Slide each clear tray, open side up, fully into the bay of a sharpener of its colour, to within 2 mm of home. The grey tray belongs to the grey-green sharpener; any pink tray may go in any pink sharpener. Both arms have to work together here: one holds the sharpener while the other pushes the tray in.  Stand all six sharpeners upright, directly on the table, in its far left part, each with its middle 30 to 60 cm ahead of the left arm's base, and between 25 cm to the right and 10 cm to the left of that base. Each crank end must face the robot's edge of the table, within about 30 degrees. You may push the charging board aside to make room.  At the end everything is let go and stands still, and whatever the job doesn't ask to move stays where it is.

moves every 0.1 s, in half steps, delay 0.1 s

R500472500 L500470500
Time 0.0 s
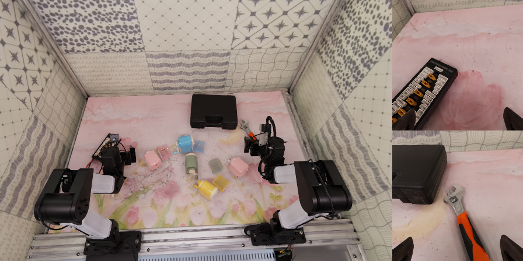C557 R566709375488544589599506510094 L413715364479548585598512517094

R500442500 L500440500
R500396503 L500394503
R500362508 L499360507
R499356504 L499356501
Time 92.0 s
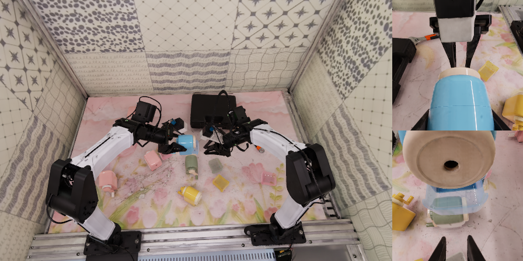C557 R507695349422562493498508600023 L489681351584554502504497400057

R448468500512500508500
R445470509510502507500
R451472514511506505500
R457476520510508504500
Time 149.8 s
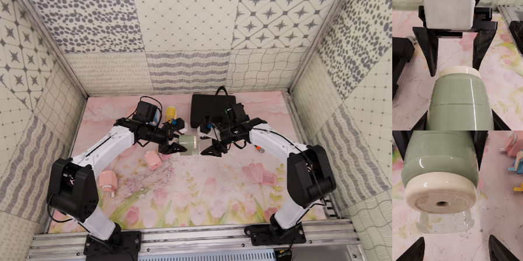C557 R505690352420559498499502600065 L490681350584554501504496400057

R511496477499496499462
R501496479497498500473
R485496478496500499486
R470496480
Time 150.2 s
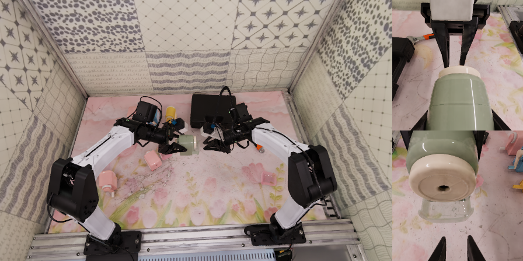C557 R507690352419559497497502600023 L490681350584554501504496400057

R456496480
R452498487
R459500497498506496500
R465504505498508493500
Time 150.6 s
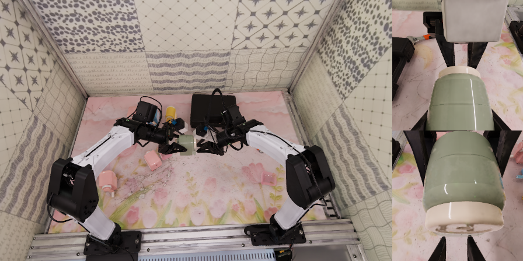C557 R499689348418558494494502600023 L490681350584554501504496400057

R473504511498510493500
R473504508500508494500 L504496498
R477502504 L507496496
R477500504 L510494495
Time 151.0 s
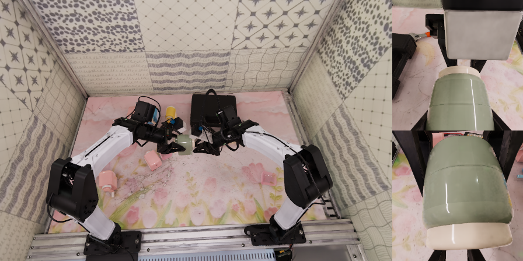C557 R496690349420559495497504600023 L488682351583555502506495400057

R500498503 L510494495
R523496505 L510492495501504496490
R544494506 L510492495503504494490
R558494502 L508494494
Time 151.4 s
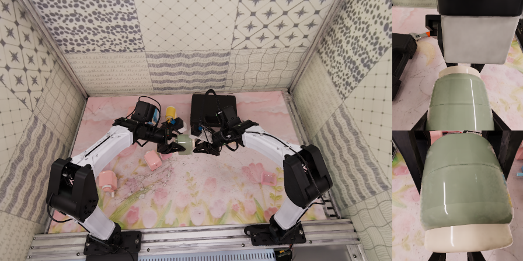C557 R497690349420560496498504600023 L489682351583555503505497400057

R564494497 L501498496
R556494487 L489506503497496503490
R548494482499498499507 L485508505497494506490
R542496479496498499507 L487508505497494506490
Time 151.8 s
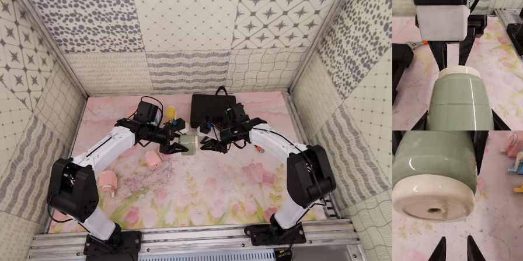C557 R505690352419559498498502600025 L491680350586552500501497400057

R536498479 L489508503497494506490
R533496479 L489506503497494506490
R530496479 L489506503499496504490
R531494482 L492502503
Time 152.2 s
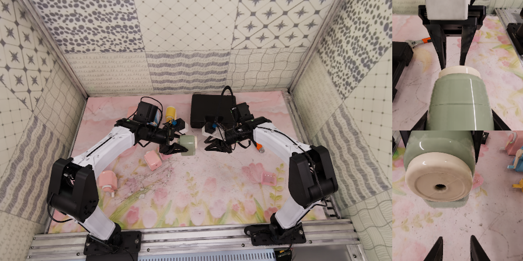C557 R508690352419559497497502600030 L491681350585552500502496400057

R531494482 L496500502
R526496484
R519494482
R514494483
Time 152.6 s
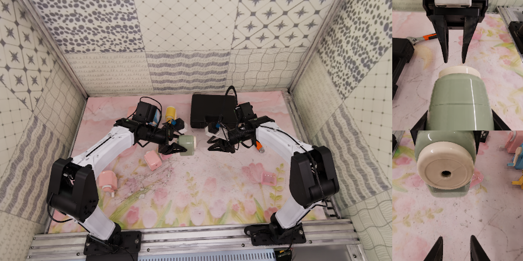C557 R511690352419559496497502600030 L490682350584554501504496400057

R511494483
R512494484
R512494484
R511494486
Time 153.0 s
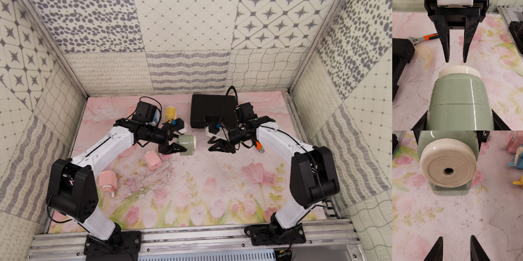C557 R512689351419559496497502600030 L490681350584554501504496400057

R507500490
R503504494
R501506499
hold
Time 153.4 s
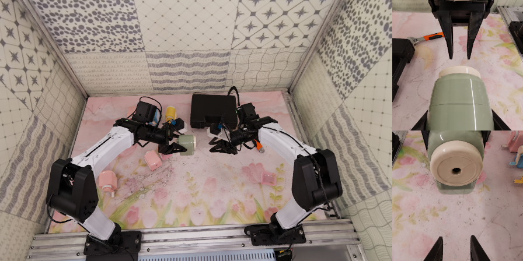C557 R513688350420559496497504600030 L490681350584554501504496400057

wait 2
L475502518501486501490
L449502534501472501490
L450502533503474503490
L443500546504470501490
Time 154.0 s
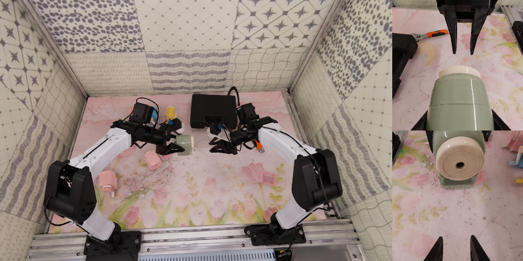C557 R513688350420559496497504600030 L486682351584554506510496401057

L441502551504468498490
L441506548501468499490
L432506554503464500490
L431500559506462500490
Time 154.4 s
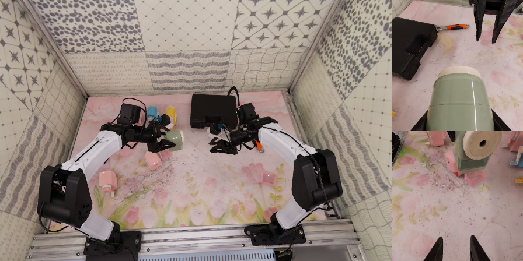C557 R513688350420559496497504600030 L476683357582554519525495403057

L435500554506464500490
L431498559506462500490
L428500562506462500490
L432500557506464500490
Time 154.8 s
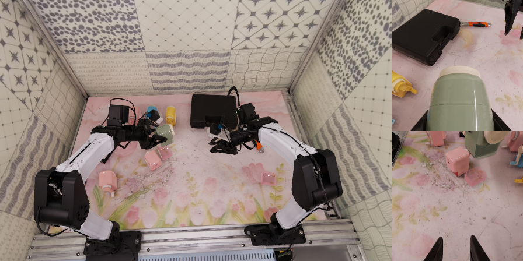C557 R513688350420559496497504600030 L466684364577554533542496409057

L428506559504462498490
L427510560503462500490
L430512557501462499490
R507504501500510497500 L425512562503460500490
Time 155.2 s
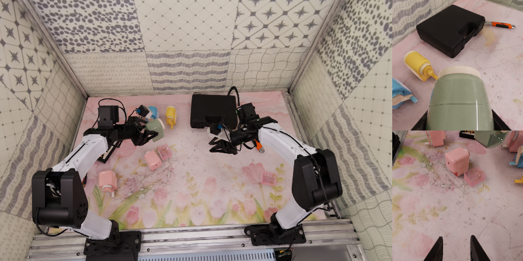C557 R513688350420559496497503600030 L455685371570554547558495419057

R514508502501520496500 L421516563503460500490
R517506505501524493500 L425516562501462501490
R516488507505530494500 L423514567503462500490
R514478508510532495500 L423510570504460501490
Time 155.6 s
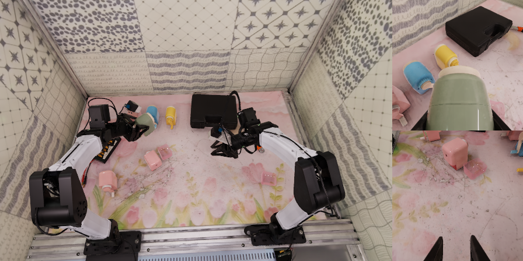C557 R515692348421562500505507600030 L444685377561553559572496430057

R514482502507534496500 L420502573507460501490
R516482504507536496506 L415498576507458501490
R516484507505540494506 L409496579507456501490
R511486505504536496500 L415494576509460503490
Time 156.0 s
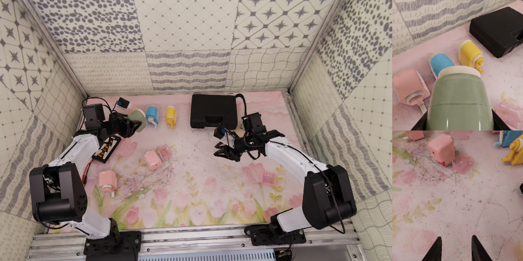C557 R518692348425564513521505598034 L433687384549554568583495444057

R514484508504538496500 L412496573509458503490
R519486509504540496500 L409496574509456503490
R520486508504538496500 L413496572509458503490
R520484508504540496505 L409496574510456501490
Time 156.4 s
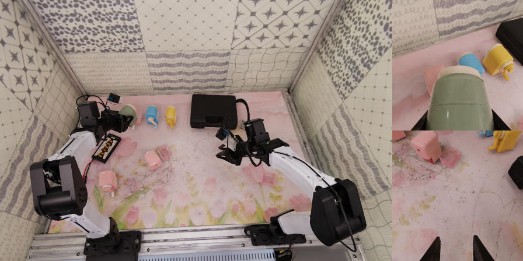C557 R521693347430567525538505592035 L422688391536554576592495460057

R522484509506542497505 L405496575511456502490
R520486508506540497500 L409494571510458504490
R523486508504540496500 L407504569510458504490
R523486508503542494500 L406512568510456504490
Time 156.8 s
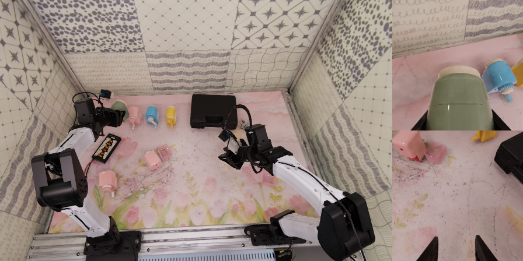C557 R525693345438570536554505584040 L412690398522554581597495477057

R524488506501540496500 L407520566510458504490
R527490503501540496505 L422544553509464503490
R528492502501542496505 L436558542507470504490
R528494499500542494500 L447570533507476504490
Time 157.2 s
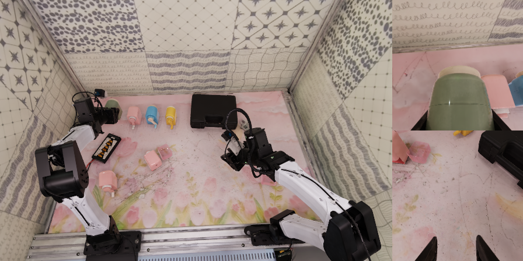C557 R528693345447572545568504573043 L402696404508555583600496493057

R521492501501532496500 L461554524507482504490
R528490502501538496500 L469564518507486504490
R534492502500544494500 L475570515507488504490
R537488499500552497505 L478574518510490504490
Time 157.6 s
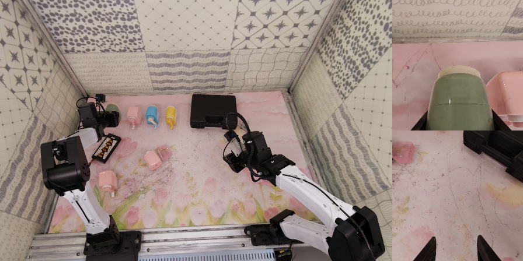C557 R531694344457574551579503561044 L399705405504555583600496498057

R541482500500558497505 L479578513507492504490
R544482503500562497505 L481560515507492504490
R547480503500562497500 L479540516510492504490
R547482506500564497500 L479530516510492504490
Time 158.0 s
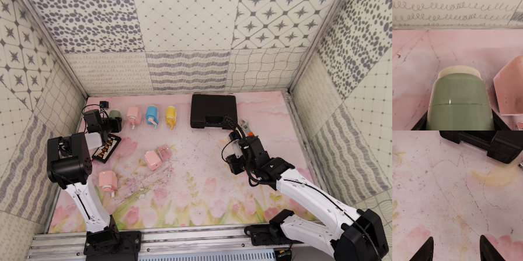C557 R535695343472578556591503541051 L399716405503555583600496499057

R545480507500564497500 L482536510507492504490
R544480506500564497505 L490532510504498504490
R544482503500564497505 L502528513502502504490
R547480500501564499505 L502528510499502504527
